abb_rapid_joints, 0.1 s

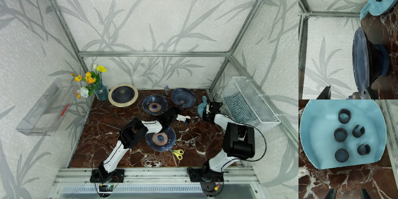R joints -13 97 55 -15 9 -6, 385 -420 59, 48 -28 -83, -22 -96 20, 34. L joints -52 133 87 38 -12 87, 420 -192 139, 74 -66 -14, -12 8 -99, 44. Camera -116 47 890, 64 0 -77, 0 -100 0
T_ROB_R: MoveAbsJ [-12.8,96.9,54.8,-15.0,9.5,-6.2], vmax, fine, tool0;
T_ROB_R: g_MoveTo 34.3;
T_ROB_L: MoveAbsJ [-51.8,133.3,87.4,38.4,-12.2,87.4], vmax, fine, tool0;
T_ROB_L: g_MoveTo 44.3;

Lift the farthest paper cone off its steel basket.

T_ROB_R: g_MoveTo 33.7;
T_ROB_L: MoveAbsJ [-51.7,133.9,87.9,38.5,-11.6,87.4], vmax, fine, tool0;
